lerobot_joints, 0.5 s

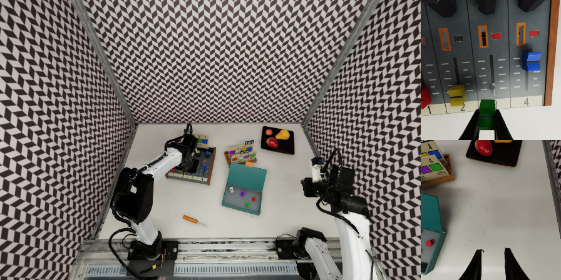R joints -18 40 44 -53 -12 -14, 215 -334 187, 65 0 -76, 0 -100 0, 24. L joints -23 98 70 -48 -1 -8, 336 168 89, 23 -9 -97, -26 -96 2, 16. Camera -123 71 879, 64 0 -77, -1 -100 0
{"right_j1.pos": -17.6, "right_j2.pos": 39.8, "right_j3.pos": 44.0, "right_j4.pos": -53.4, "right_j5.pos": -12.3, "right_j6.pos": -13.8, "right_grip.pos": 27, "left_j1.pos": -22.5, "left_j2.pos": 97.6, "left_j3.pos": 70.3, "left_j4.pos": -47.7, "left_j5.pos": -1.5, "left_j6.pos": -7.8, "left_grip.pos": 17}

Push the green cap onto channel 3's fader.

{"right_j1.pos": -17.6, "right_j2.pos": 39.8, "right_j3.pos": 44.0, "right_j4.pos": -53.4, "right_j5.pos": -12.3, "right_j6.pos": -13.8, "right_grip.pos": 27, "left_j1.pos": -24.5, "left_j2.pos": 105.5, "left_j3.pos": 76.6, "left_j4.pos": -50.2, "left_j5.pos": -3.1, "left_j6.pos": -14.1, "left_grip.pos": 0}
